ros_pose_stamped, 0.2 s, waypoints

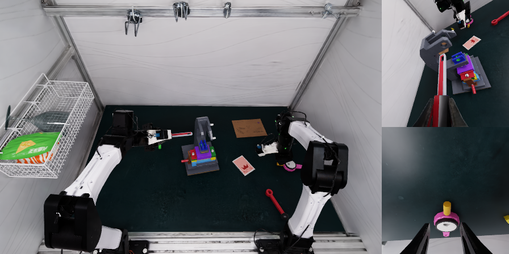R 362 -378 60, -4 -19 -98, 99 -15 -2, 41. L 355 137 249, 39 -82 -41, -81 -10 -58, 22. Camera -121 56 877, 64 -1 -77, -1 -100 1
right_pose: {position: {x: 0.3617, y: -0.3776, z: 0.0603}, orientation: {x: 0.755, y: 0.649, z: -0.078, w: 0.057}}
right_gripper: {position: 0.0413}
left_pose: {position: {x: 0.3551, y: 0.1374, z: 0.2490}, orientation: {x: 0.518, y: -0.661, z: 0.530, w: 0.117}}
left_gripper: {position: 0.0220}

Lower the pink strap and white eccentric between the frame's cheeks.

right_pose: {position: {x: 0.3638, y: -0.3818, z: 0.0377}, orientation: {x: 0.753, y: 0.650, z: -0.080, w: 0.058}}
right_gripper: {position: 0.0420}
left_pose: {position: {x: 0.3549, y: 0.1373, z: 0.2483}, orientation: {x: 0.517, y: -0.663, z: 0.529, w: 0.116}}
left_gripper: {position: 0.0086}
